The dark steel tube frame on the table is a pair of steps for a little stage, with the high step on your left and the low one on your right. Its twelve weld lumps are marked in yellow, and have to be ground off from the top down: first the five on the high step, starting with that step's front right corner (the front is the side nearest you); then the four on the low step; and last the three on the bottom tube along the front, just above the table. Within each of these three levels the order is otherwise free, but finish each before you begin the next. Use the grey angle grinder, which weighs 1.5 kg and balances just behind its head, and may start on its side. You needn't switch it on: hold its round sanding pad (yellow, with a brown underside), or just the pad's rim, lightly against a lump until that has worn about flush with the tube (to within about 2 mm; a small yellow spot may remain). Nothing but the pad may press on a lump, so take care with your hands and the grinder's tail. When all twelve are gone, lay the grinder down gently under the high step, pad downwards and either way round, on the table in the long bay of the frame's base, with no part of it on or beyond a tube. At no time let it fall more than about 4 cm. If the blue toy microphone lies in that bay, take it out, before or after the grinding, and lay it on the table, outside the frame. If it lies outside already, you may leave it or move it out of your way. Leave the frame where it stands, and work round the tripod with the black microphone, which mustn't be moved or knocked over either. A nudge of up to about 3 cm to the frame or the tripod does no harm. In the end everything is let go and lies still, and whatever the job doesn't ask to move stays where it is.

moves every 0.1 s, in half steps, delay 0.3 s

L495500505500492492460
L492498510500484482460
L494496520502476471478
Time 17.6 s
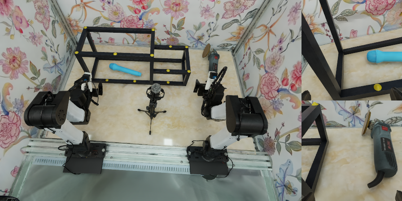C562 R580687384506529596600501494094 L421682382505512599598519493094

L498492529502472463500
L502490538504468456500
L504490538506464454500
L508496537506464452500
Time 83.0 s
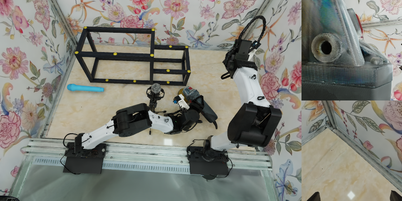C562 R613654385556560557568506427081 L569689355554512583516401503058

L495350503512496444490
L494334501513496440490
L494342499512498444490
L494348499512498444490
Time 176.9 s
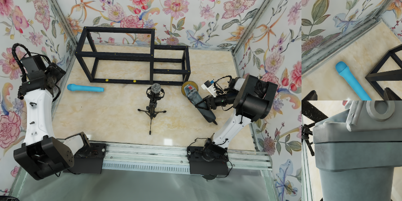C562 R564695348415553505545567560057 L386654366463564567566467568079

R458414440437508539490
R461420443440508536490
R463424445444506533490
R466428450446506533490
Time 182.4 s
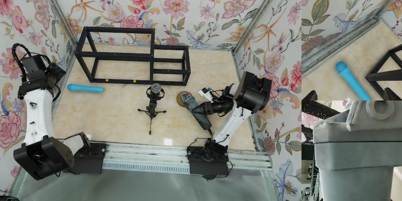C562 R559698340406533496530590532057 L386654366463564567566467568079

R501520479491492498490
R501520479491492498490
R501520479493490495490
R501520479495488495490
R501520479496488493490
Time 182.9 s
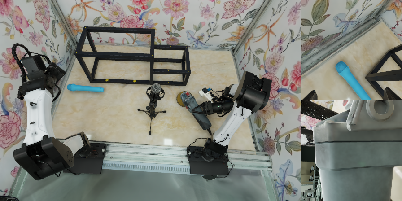C562 R558698340405531497529591530057 L386654366463564567566467568079

R501520479498488492490
R504518481498488492490
R504518483500488490490
R507518484500488490490
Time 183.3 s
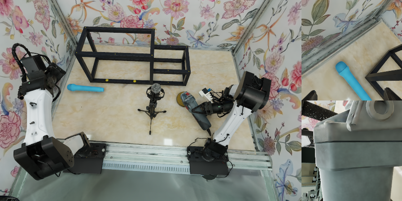C562 R558698340404529497527592528057 L386654366463564567566467568079

R505518487500490492490
R505518487500490492490
R505516487500490492490
R505516487500490492490
R505516487500490492490
R506516488500492492490
R506516488500492492490
R506516490500494492490
R505516493501494494490
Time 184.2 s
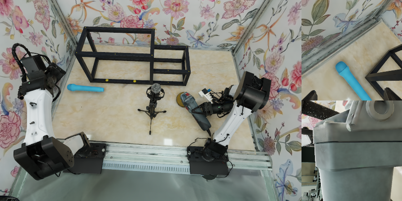C562 R558698339404529496527592528057 L386654366463564567566467568079

R505516495503494493490
R505516495503494493490
R505516495503494493490
R505516495503494493490
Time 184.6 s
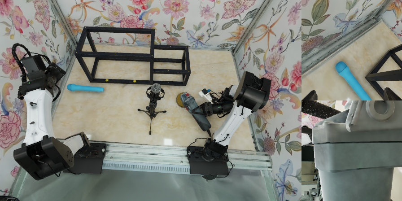C562 R558698339405529495527592527057 L386654366463564567566467568079

R505516495503494493490
R505516495503494493490
R505516495503496493490
R505516497503496493490
R504514499501498494490
R502514502501500494490
R502514502501500494523
R502514502501500494523
R503514503501500494521
R497494521505510503500
R494486530506516507500
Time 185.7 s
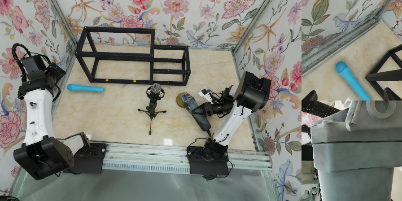C562 R558699337406532492528592527068 L386654366463564567566467568079

R494486530506516509500
R494486530506514509500
R494486528508514508500
R494486526506512507500
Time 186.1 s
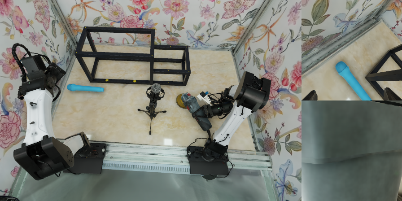C562 R559702335407535487531591527078 L386654366463564567566467568079

R494488520504510507500
R497488515503508505500
R498492509501506504500
R498494502
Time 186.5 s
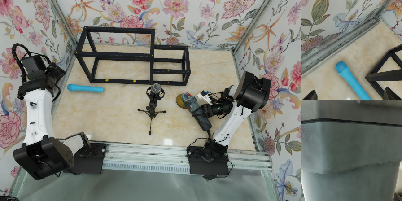C562 R559701337407534491531591527078 L386654366463564567566467568079

R500496500
hold
R501498496
R501498496
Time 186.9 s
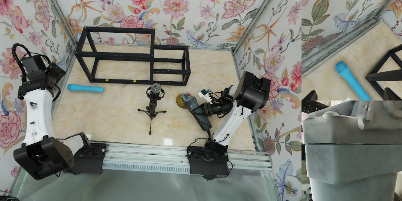C562 R558700339406533494530591528078 L386654366463564567566467568079

R501498496
R501498496
hold
hold
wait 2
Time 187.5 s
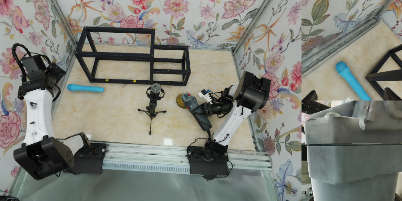C562 R558700339406532494530592527078 L386654366463564567566467568079

R506502499501498496500 L514494507503500497500
R512502499502498491500 L530490514509500496500
R520500500505498487500 L555484525513504493500
R531496499508500482500 L568478528517506492500
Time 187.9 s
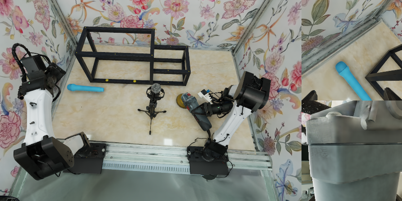C562 R558700338405532494529592527078 L386654366463564567566467568079

R531496501508500482500 L561476523517502494500
R533492499507500484500 L561474523519502494500
R532490497505498485500 L563474523519502494500
R536484496503500485500 L571474525519506492500
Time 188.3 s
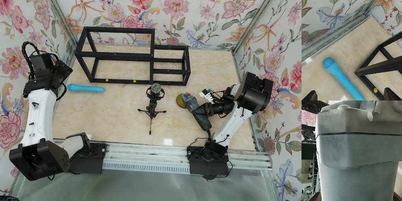C562 R561699338407537494534589530078 L396653370470563572569462562079

R528486496504500489500 L549480518515502493500
R528482498503500493500 L549480516517502492500
R532480497 L555476516517502492500
R539476500 L574474520519508492500
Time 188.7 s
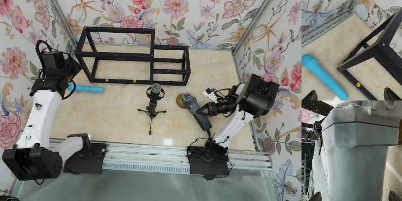C562 R565697338410543496540586533078 L408649374477558578572456554079

R530480497 L554478514515504493500
R530484504503500495500 L550478513515502493500
R529484510505500493500 L558478514514502491500
R537484520510504488500 L575474516516508490500
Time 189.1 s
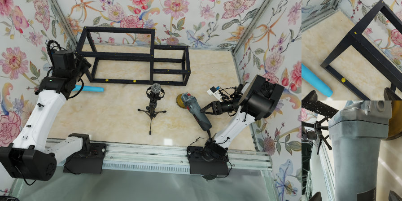C562 R570694338411546498542584534078 L420647376484554583573450546079

R530486516508502490500 L555478516514504491500
R527484521509504486500 L553474515516502490500
R525484527513506483500 L560468513516502490500
R529480537515510476500 L578466511518508490500
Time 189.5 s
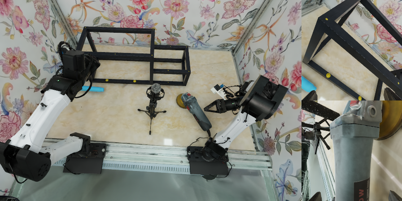C562 R575692340413548500545582536078 L431645378492550586574445538079

R523486532514508480500 L558470512514504491500
R525488539516510478500 L556464510516502488500
R527490545519512477500 L561460507518502488500
R529486555524512472500 L579456505519506485500
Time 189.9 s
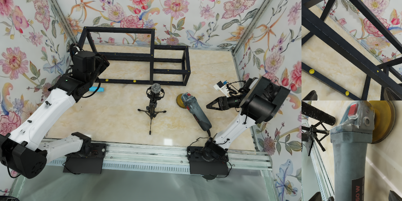C562 R578689343416554504552576539078 L443643378500546589575441531079

R525488548521510477500 L559464505516504488500
R524486554523510476500 L557462506516502488500
R525486556526512478500 L562460503515502486500
R529480563529514475500 L582458498517506486500
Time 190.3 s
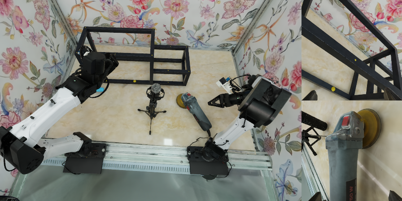C562 R581686347422562512560568542078 L454641378507541591574437523079

R525480558528512479500 L559464499515504486500
R526478560528512479500 L557466498515502486500
R526478562528512479500 L560464495515502484500
R527472568532514478500 L580464490515506484500
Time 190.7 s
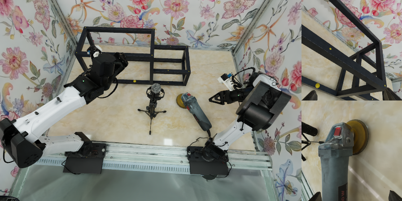C562 R583684352429568520568558544078 L466638377514536592573433515079

R526472560529512481500 L560468495511504487500
R525472556527510484500 L558466493513502485500
R522474554525508484500 L563464488513502485500
R522472554527508484500 L580466480513506483500
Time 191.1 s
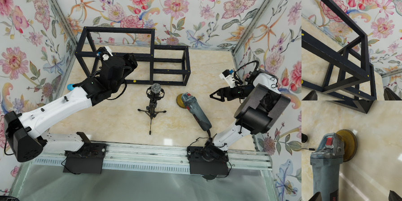C562 R585681357436571529575548546078 L477636375521531593570429508079

R519474549526506486500 L561470486511504485500
R518474543524506487500 L556472485509502486500
R515478538520504489500 L562472482511502483500
R512476536520504489500 L578472474511506483500
